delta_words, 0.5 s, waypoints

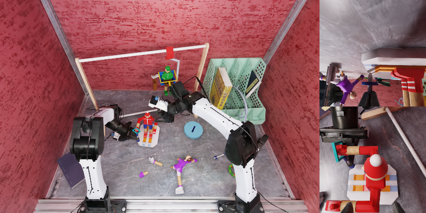R 0 697 503, -70 70 8, 12 0 99, 43. L -112 829 450, 70 71 -12, 16 2 99, 5. Camera 890, 1 77 63, 100 -2 0

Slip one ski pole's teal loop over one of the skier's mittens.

R right 0 tipaway 0 open 1 L right 1 up 5 away 5 tipaway 1 close 5
